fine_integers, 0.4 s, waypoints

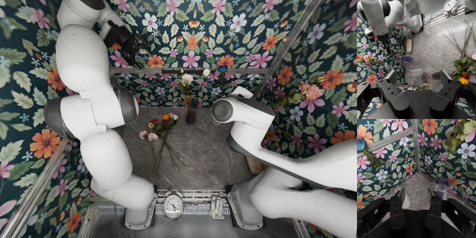R 361 -229 436, 60 -55 -58, -71 -70 -9, 46. L 492 240 604, -31 -64 -70, 0 74 -68, 85. Camera -91 84 916, 61 0 -79, 0 -100 0
36074,-22880,43586,23383,-10482,12598,4569,49161,24039,60419,-1665,-26529,10343,8496

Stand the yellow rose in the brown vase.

43484,-7555,38727,26813,-7263,6256,4609,49155,24042,60419,-1663,-26526,10357,8494
